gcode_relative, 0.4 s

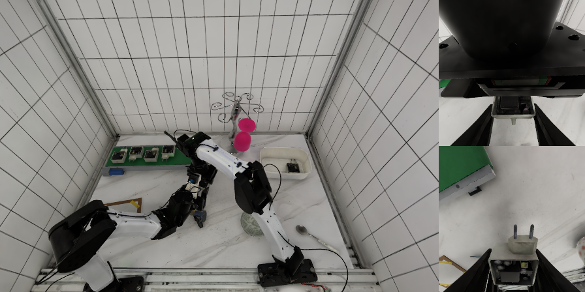R 354 -30 115, 6 -5 -100, -47 -88 2, 63. L 317 -12 114, 83 -42 -36, -46 -89 -1, 59. Camera -135 -68 860, 67 -4 -74, -9 -100 -2

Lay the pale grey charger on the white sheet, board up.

T1 G91 G1 X4.3 Y-1.7 Z8.6 A0.6 B-1.1 C-0.1 S80.1
T2 G91 G1 X-5.1 Y1.4 Z-1.2 A-0.1 B0.1 C-0.2 S44.9
